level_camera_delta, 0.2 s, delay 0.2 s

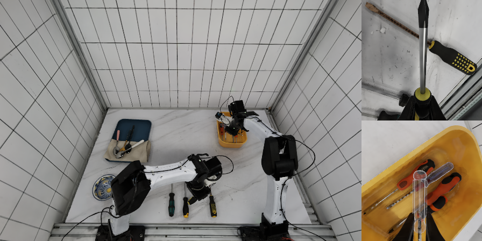R 290 812 632, 0 89 45, 58 -36 73, 16. L 82 826 261, 11 99 -13, 54 -17 -82, 19. Camera 891, 0 76 65, 100 0 0

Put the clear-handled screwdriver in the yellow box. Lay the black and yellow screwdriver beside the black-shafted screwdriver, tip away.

R505473513505573540484 L509498498489414509481
